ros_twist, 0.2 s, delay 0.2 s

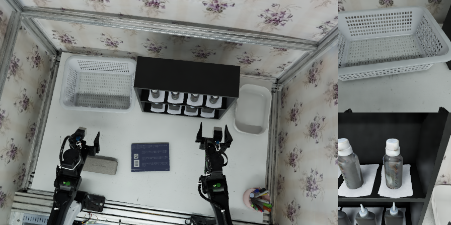R 408 -205 286, 97 9 -21, 10 -100 1, 94. L 297 301 195, 91 0 -42, 0 -100 0, 74. Camera 157 -62 1481, 22 4 -97, 20 -98 1

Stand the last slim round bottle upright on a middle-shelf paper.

right_twist: {linear: {x: 0.003, y: 0.000, z: -0.001}, angular: {x: 0.00, y: 0.00, z: 0.00}}
right_gripper: {position: 0.095}
left_twist: {linear: {x: 0.000, y: 0.000, z: 0.000}, angular: {x: 0.00, y: 0.00, z: 0.00}}
left_gripper: {position: 0.074}
